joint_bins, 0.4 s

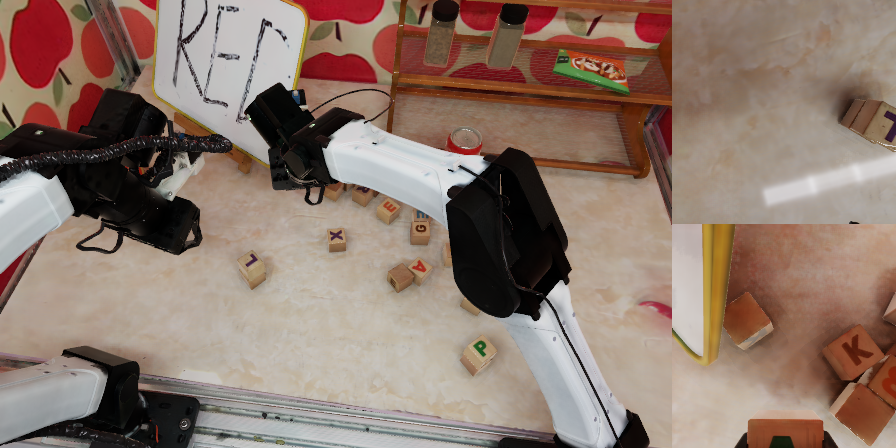R joints 52 135 116 -40 20 30, 405 116 90, 58 17 -79, 27 -96 -1, 30. L joints -10 62 53 -62 2 4, 220 259 146, 31 -9 -95, -26 -97 1, 45. Camera -118 -8 695, 57 7 -82, 12 -99 0

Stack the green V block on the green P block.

128 79 66 148 121 117 49 109 146 138 139 123 110 123
